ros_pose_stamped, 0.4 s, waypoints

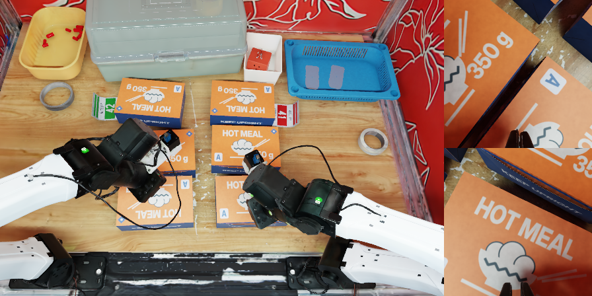R 142 -134 90, 41 23 -88, 47 -88 -1, 5. L 187 94 96, 25 -35 -90, -74 -67 5, 0. Camera -128 -16 852, 47 -4 -88, -1 -100 5
right_pose: {position: {x: 0.1422, y: -0.1339, z: 0.0904}, orientation: {x: -0.941, y: -0.237, z: -0.235, w: 0.063}}
right_gripper: {position: 0.0053}
left_pose: {position: {x: 0.1865, y: 0.0940, z: 0.0959}, orientation: {x: 0.894, y: -0.390, z: 0.192, w: 0.113}}
left_gripper: {position: 0.0000}

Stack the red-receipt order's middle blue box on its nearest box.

right_pose: {position: {x: 0.1563, y: -0.1398, z: 0.0944}, orientation: {x: -0.921, y: -0.300, z: -0.237, w: 0.078}}
right_gripper: {position: 0.0203}
left_pose: {position: {x: 0.1970, y: 0.0837, z: 0.0991}, orientation: {x: 0.913, y: -0.348, z: 0.169, w: 0.130}}
